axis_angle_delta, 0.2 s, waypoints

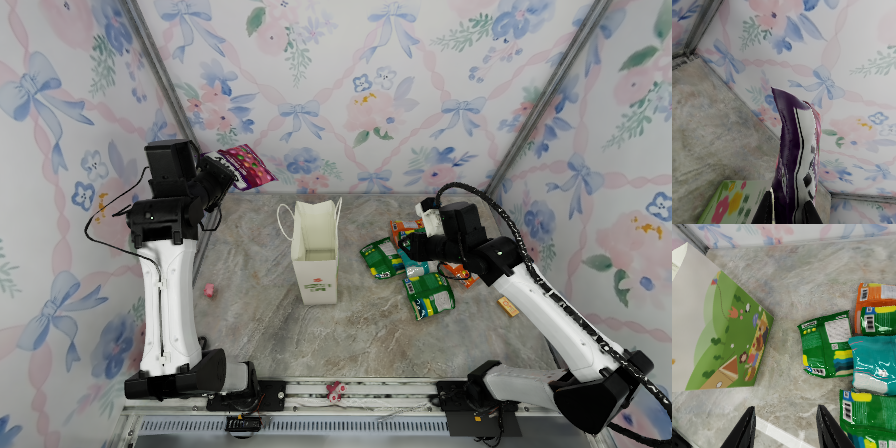R 308 -118 273, 57 46 -68, 30 -89 -35, 43. L 372 324 451, 89 -5 -44, 34 -58 74, 19. Camera -116 78 887, 62 -1 -78, 0 -100 1

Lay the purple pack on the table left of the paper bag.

right position: -1.5 -5.4 -8.2; rotation: -0.74 0.67 -0.08 17.3; gripper: 4.4
left position: 0.9 2.1 -4.6; rotation: -0.83 -0.29 0.48 14.7; gripper: 1.6
